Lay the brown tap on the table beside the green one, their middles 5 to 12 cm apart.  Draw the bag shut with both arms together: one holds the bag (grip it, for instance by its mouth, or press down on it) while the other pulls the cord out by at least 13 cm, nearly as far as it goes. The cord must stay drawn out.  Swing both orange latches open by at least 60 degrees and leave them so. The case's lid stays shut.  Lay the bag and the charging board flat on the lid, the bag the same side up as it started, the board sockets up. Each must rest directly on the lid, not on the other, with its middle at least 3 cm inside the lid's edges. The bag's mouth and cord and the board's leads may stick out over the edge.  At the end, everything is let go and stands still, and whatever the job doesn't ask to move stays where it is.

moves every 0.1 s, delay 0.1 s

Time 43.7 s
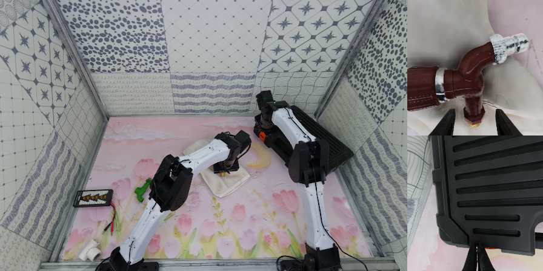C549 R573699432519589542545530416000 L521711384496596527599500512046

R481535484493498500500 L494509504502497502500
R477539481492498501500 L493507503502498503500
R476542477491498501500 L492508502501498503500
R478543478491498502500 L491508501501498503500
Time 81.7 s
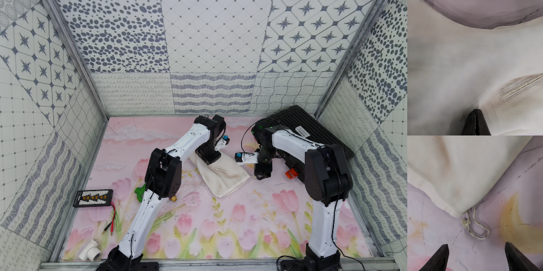C549 R560712380499600500518500598066 L505712391503600501564499423000

R503526499 L502521502
R503521498 L501525502
R504519497 L501526502
R504519496 L501529501
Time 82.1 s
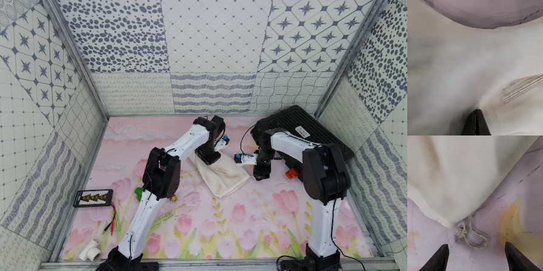C549 R560715381499600501518499598066 L505712392504600504564500423000

R504519495497500499500 L501532501
R504518494497500499500 L500535501
R505518494496500499500 L500537500498501502500
R504517494496500499500 L500540500498501503500
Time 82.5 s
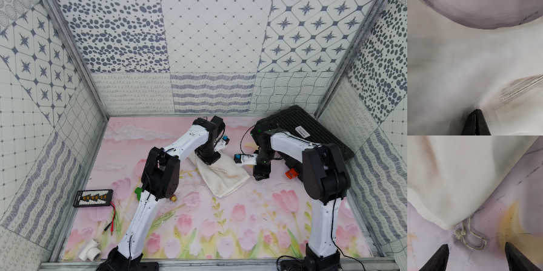C549 R560716381499600502518499598066 L505712392505600505564500423000

R503514495497500499500 L500539500498501503500
R502509496 L500539500497500503500
R502505498 L500539500497500503500
R502505498 L500539500497501503500
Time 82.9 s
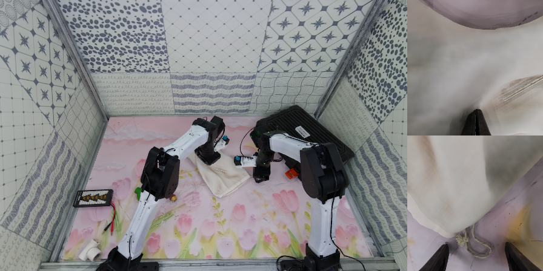C549 R560718381499600499518501598066 L506712392505600505564501423000

R502505498 L500539500497501503500
R502505498 L500539500497501503500
R502505498 L500539500497501503500
R502505498 L500539500497501503500
R502505498499501499460 L499541499497501503500
R502505498499501499460 L499543499497501503500
R502505498499501499460 L499545498497500503500
R502505497499500499471 L499547498497501503500
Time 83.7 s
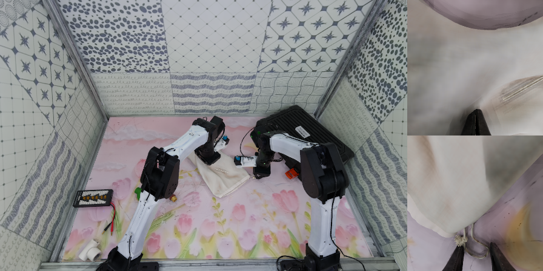C549 R560718381499600500518501598030 L506712392506600506564501423000

R501505498499500499471 L499547498497501503500
R501505498499500499471 L498547498496501504500
R502495497 L498547498496501504500
R502486498 L498547498496501504500
